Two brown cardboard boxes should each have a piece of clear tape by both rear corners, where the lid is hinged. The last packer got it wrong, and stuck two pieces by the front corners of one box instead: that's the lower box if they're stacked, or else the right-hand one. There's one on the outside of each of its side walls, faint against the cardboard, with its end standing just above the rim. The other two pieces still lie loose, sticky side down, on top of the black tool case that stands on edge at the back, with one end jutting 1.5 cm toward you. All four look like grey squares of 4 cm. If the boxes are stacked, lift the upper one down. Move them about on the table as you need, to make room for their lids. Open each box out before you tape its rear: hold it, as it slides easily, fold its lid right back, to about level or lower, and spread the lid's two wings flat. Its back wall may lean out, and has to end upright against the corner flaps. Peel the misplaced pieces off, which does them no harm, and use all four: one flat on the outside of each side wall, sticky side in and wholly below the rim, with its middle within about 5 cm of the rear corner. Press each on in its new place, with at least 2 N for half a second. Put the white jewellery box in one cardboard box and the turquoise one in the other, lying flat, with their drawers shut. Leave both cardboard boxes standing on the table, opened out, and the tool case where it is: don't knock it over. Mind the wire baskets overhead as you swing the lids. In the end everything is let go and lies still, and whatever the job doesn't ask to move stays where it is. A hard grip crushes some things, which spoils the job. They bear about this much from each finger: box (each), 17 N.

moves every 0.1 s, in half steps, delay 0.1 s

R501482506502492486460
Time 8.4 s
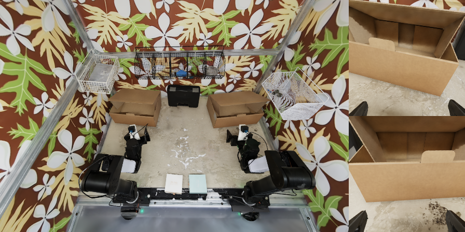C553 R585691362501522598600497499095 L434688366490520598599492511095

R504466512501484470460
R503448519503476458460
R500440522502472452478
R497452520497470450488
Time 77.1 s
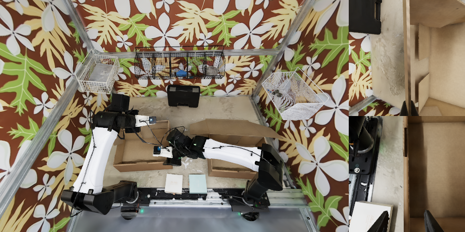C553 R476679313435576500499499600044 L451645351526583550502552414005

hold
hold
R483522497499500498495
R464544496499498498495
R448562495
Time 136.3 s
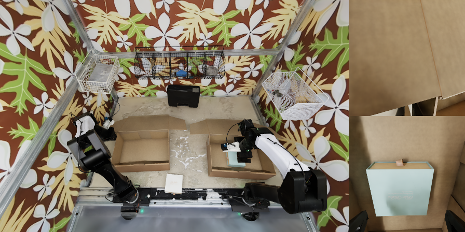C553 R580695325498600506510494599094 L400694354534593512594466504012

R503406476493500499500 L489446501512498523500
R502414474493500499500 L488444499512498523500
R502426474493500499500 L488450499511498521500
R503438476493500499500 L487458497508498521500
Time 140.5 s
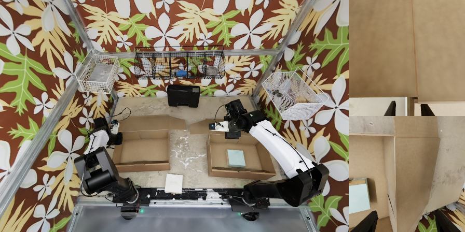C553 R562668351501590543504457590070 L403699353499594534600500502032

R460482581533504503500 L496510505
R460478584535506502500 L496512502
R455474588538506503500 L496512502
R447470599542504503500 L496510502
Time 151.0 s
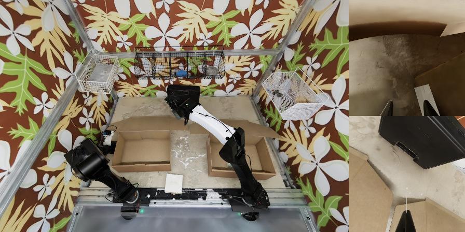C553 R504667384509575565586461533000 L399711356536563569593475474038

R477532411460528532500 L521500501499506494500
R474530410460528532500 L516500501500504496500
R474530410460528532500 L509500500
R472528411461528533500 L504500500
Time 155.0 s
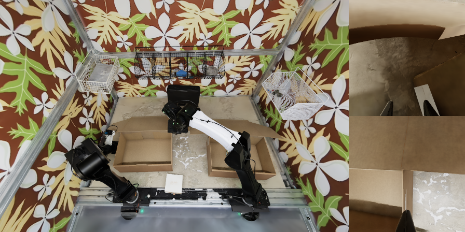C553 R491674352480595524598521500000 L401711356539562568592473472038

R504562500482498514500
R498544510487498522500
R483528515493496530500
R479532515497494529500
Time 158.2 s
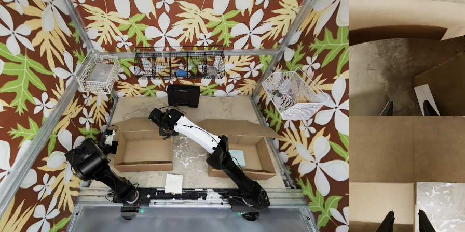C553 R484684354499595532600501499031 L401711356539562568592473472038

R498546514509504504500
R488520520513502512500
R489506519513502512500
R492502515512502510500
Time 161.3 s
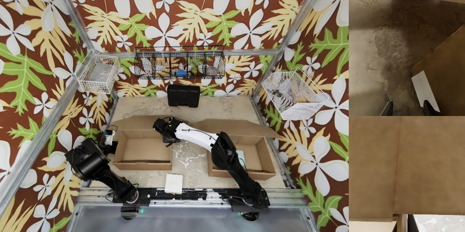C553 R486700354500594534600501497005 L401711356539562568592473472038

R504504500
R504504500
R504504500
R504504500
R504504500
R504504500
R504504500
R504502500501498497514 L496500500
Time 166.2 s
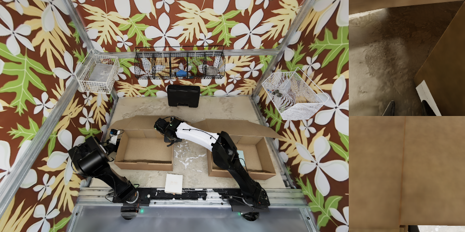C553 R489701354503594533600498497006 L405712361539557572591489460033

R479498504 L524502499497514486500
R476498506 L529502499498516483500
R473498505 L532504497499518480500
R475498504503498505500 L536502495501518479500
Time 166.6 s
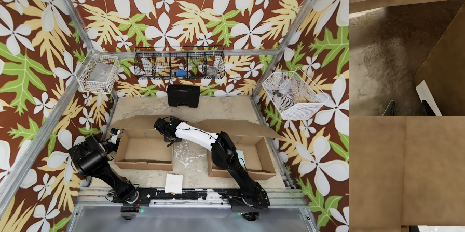C553 R489701355504594533600497497006 L405712362541558571590488457033

R474498502504498507500 L539502493500520478500
R474498502504498507500 L538502492500516478500
R474498502504498507500 L537502490500514478500
R474498502504498507500 L537502490500512478500
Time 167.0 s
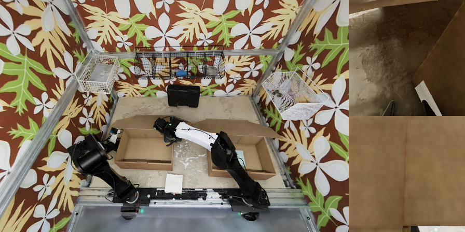C553 R489701355505594533600496497006 L405712362544557569588488454033

R474498502504498507500 L537502490500512478500
R474498502504498507500 L537502490500510478500
R474498502504498507500 L537502488500510478500
R474498502504498507500 L537502488500510478500
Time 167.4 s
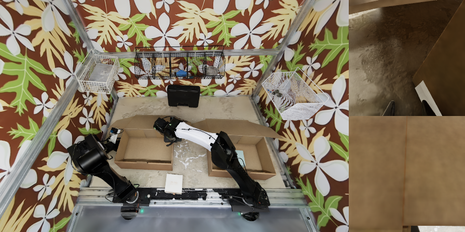C553 R489701355505594533600496497006 L405712362544557569588488453033

R474498502504498507500 L537502490500510478500
R474498502504498507500 L537502490500510478500
R474498502504498507500 L537502488500510478500
R474498502504498507500 L537502488500510478500
R474498502504498507500 L537502488500510478500
R474498502504498507500 L537502490500510478500
R474498502504498507500 L537502488500510478500
R474498502504498507500 L537502488500510478500
R474498502504498507500 L537502490500510478500
R474498502504498507500 L537502490500510478500
R474498502502498508500 L537502488500510478500
R474498502502498508500 L537502488500510478500
R479498502504498507500 L530502489499508480500
R483498502504498507500 L524502490500506482500
R486498503504498507500 L518502491501504484500
R490498503504498507500 L513502491499502485500
R494500501504498507500 L508500494500500487500
R498500501503498505500 L504500494501498488500
R498500501502500504524 L494498492498490492500
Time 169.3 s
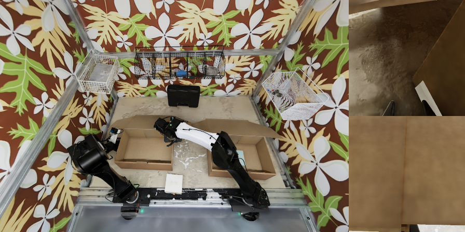C553 R489701355503594534600497497006 L405712362544557569588488453033

R498500501502500504524 L486496489494480496500
R504500498498500501512 L475486486492472502500
R512500496 L461474486488466508500
R512466489503502496500 L455438482481462512500
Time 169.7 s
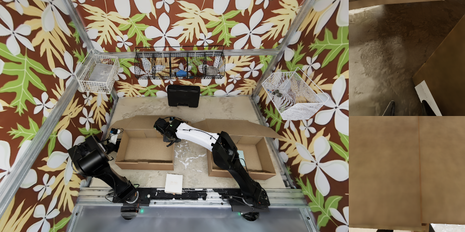C553 R487701355499593536600502498030 L405711360539560570591485462033

R515432486507502496500 L450408476476460515500
R519398479512504494500 L450398472468460521500
R517366476516504496500 L449398470461462524500
R521340476521506496500 L451410465453464526500
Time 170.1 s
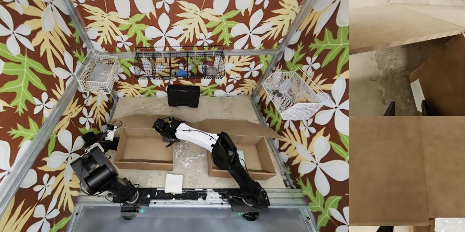C553 R486697354501592538600500498030 L403694357526569568596488475033

R524362481517504498500 L459452465460470518500
R526356476517504498500 L467458458457472517500
R525386474511502499500 L472452454455472518500
R521408476509500500500 L469422457455472525500
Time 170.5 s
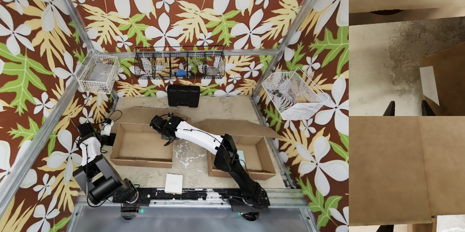C553 R487685354503590544600499495030 L402687354516581557598492484033

R515434477 L468430469469476523500
R539432467 L472460472479480515500
R563422457 L473490473485482510500
R585410452 L470494486491486509500
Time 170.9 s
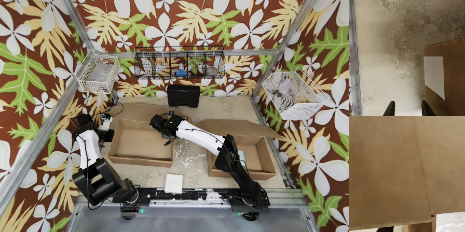C553 R489682351504589545600498495030 L403679349510590543599494489033

R579408466 L459488499498486514500
R592416473 L449484506505486518500
R605436473501502493500 L453482508505488518500
R620450466497502486500 L458484510505490515500
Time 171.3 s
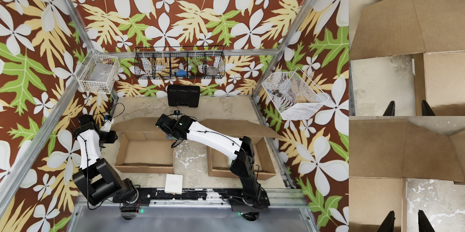C553 R495672346497588548600505497030 L402679348508591540600495492033

R607448472498504487500 L469486509506494512500
R601444478499504489500 L481494507504498507500
R596452476498504487500 L491498505
R597460475495502487500
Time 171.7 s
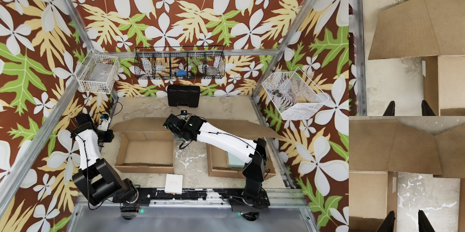C553 R502668344496587549600506497030 L399677349502591542600500494033

R593464475495502487500
R588466475495502487500
R582468476497504486500
R576472477495504485500
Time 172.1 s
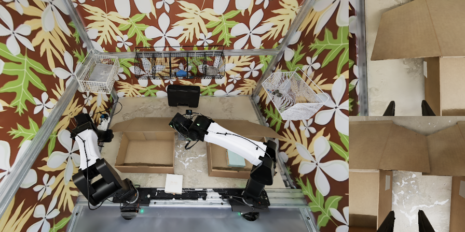C553 R507665343496587549600507497030 L398677349502590543600501495033

R577472479495504485500
R579474478495504485500
R580472477496504484500 L502504499
R576472477496502484500 L502504499
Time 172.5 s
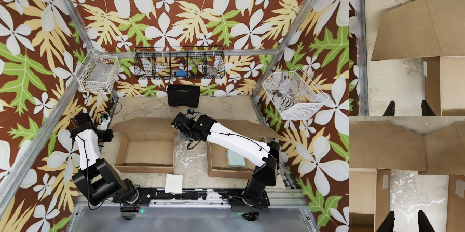C553 R510664342496587549600506497030 L398677349502590543600501494033

R570476480495502485500 L504504500
R567480482495504485500 L504502500
R564482481495504485500 L504502500
R564482481495504485500 L504502500
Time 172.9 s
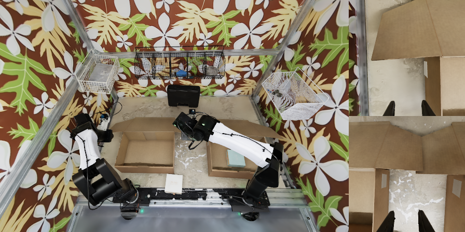C553 R511663342495587549600507498030 L398677349502590543600501494033

R564482481495504485500 L504502500
R558484482495504487500
R545492484495502487500
R531504486495500487500
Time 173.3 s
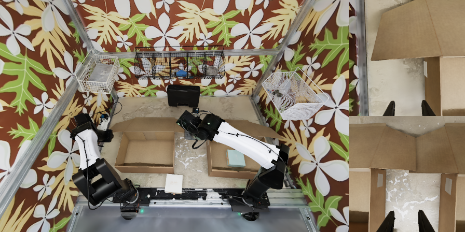C553 R516659340497587549600506496030 L398677349502590543600501494033

R522510491495500487500
R513510495497500490500
R506504499
R501504502
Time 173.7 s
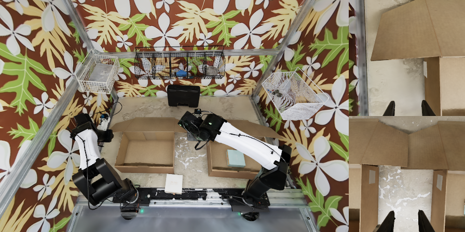C553 R519660339501588547600501496030 L398677349502590543600501494033

R499504503
R496502502
R496502502
R496502502
R496502502
R496502502
R496502502
R496502502
R496502502
R474518511496502500510 L515502486497514504540
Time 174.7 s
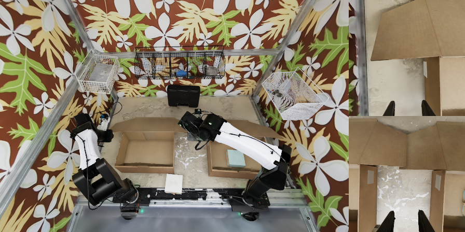C553 R519660339501588547600500496030 L398677349502590543600501494033

R451532518494502501510 L531500473495530507540
R432542526492502502506 L545500461493544508540
R423540526491502505500 L553496455492552511522
R421532525491502509500 L557492453493556513511
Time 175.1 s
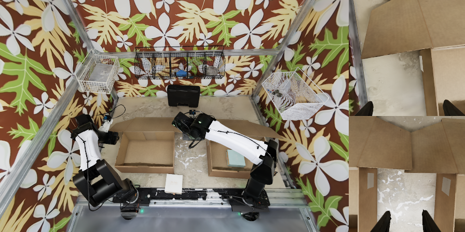C553 R512669344506590544600495496040 L402677346506592539598503479093

R419528521489502510500 L559494452492558511500
R419532517488502511500 L560498449492558511500
R419536512487502509500 L557500449490558512500
R421540509485500505500 L559500448490558512500
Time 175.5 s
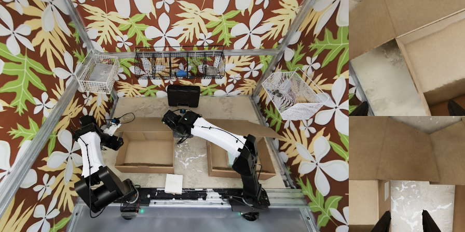C553 R500675351504591542600499494040 L410676340511593534588507453094

R422542506482500505500 L556498447490558512500
R448528495486500503500 L553500446490556512500
R476514483487500502500 L550500443488554513500
R498500474490500503500 L549502441488554513500
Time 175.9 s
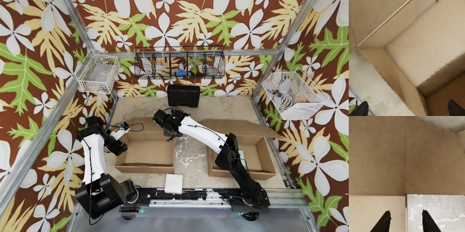C553 R490681354503593537600499494040 L419675335516595527571508430094

R495490478493500504500 L546502441488554515500
R494490480496500505500 L546502441488554515500
R495488482496500505500 L544502441488554515500
R493488486 L542502441488554515500
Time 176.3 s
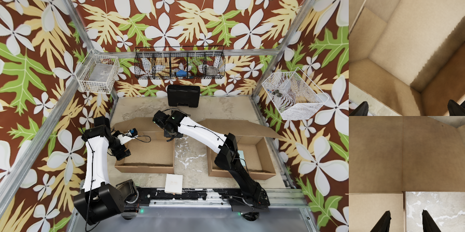C553 R490682353504593535600498494040 L427674329517596520548510413094

R495486491 L541504439488552515500
R497486495 L539502440488552515500
R499488498 L537502441488550515500
R500492500 L537502441488550515500
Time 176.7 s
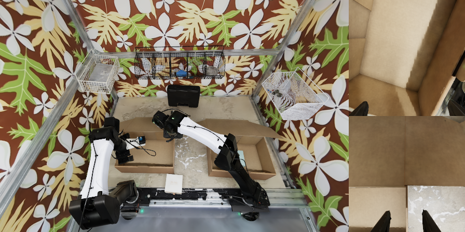C553 R490681351503594534600499494040 L434674324516598513524509403094

R500492500 L537502441488550515500
R500492500 L536504443489550514500
R501492502 L534504444489548514500
R501494502 L536504448492548515500
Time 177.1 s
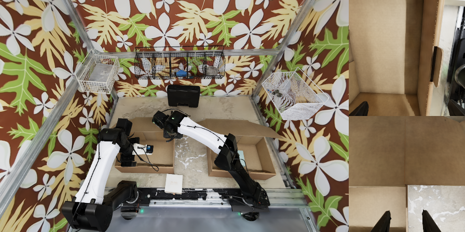C553 R490681351502594534600500494040 L444674316514599504491506401094

R501496502 L537504450494546514500
L536504452496546513500
L535504455497542511500
L537504459498542510500
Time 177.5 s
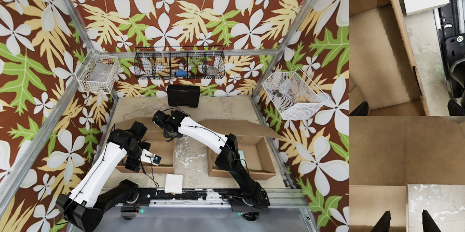C553 R490680351502594535600500494040 L453674310511599499461503408094

L539504462498542510500
L543504465501542511500
L545504470503542510500
L548500475505542506500
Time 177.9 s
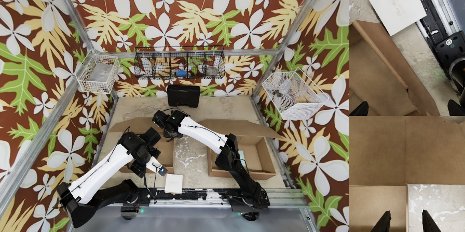C553 R490680351502594535600500494040 L462675303506600495437500422094

L551496481506542504500
L557494484507544501500
L559494483507546501500
L559494483509548500500
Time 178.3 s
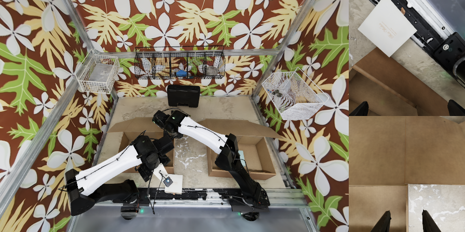C553 R490680351502594535600500494040 L471676298503600494420498440094

L559494483509548500500
L559496483508550498500
L558498486508550498500
L548516489511550495500
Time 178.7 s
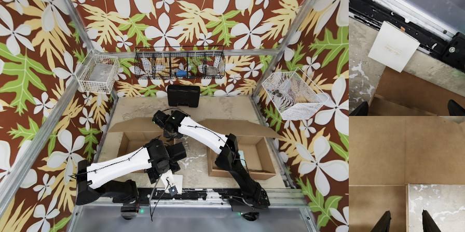C553 R490680351502594535600500494040 L480677294501600494408498460094

L538532492511552490500
L523552497512548487500
L510566502510544488500
L506560504511538486500
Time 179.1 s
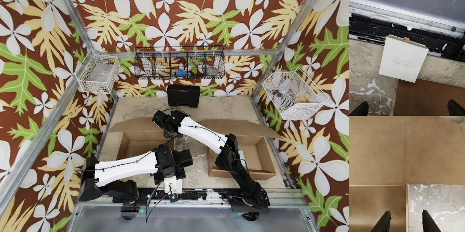C553 R490680351502594535600500494040 L485685291502600495401501486094

L510530506510528484500
L513520507510524484500
L513520507509522487500
L505526504508520489500
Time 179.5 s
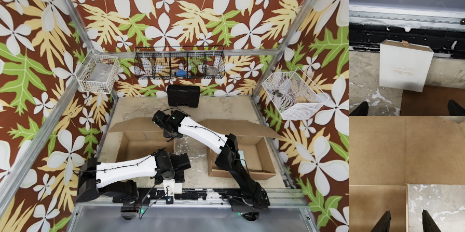C553 R490680351502594535600500494040 L486690291507600497400507497094

L502522504507516492500
L502516504506514490500
L502514504507514492500
L499514503505512493500
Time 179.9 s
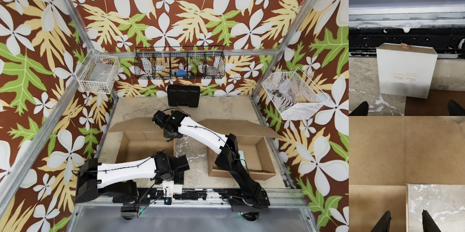C553 R490680351502594535600500494040 L486695291511599497401511505094

L499514503505512493500
L499512503504510495500
L499506503504508495500
L499502503503504496500
